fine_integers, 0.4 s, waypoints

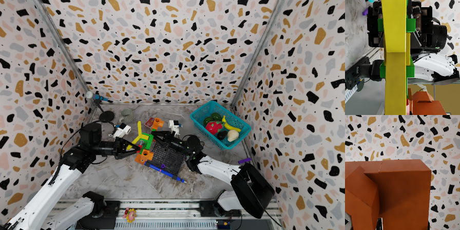R 253 24 316, 33 92 22, 11 20 -97, 16. L 174 88 321, 6 -98 -19, -11 -20 97, 14. Camera -114 -55 889, 64 -1 -76, 0 -100 1
25345,2398,31646,-13358,2090,-3260,1607,17435,8764,32105,17650,-547,1274,1410

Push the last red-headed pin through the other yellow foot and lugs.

24969,2563,31632,-13414,1876,-3202,84,18616,8669,32057,17724,-499,1368,0
